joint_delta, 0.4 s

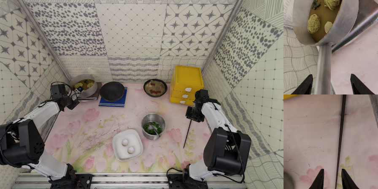R joints -14 92 69 -54 1 9, 326 -385 104, 21 -7 -97, -39 -92 -2, 31. L joints 11 98 67 -14 -8 56, 454 420 133, 66 25 -71, -40 -68 -62, 65. Camera -46 -58 800, 63 -1 -78, 0 -100 1

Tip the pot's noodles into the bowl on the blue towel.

R471569534436489496499 L521506519483489580499
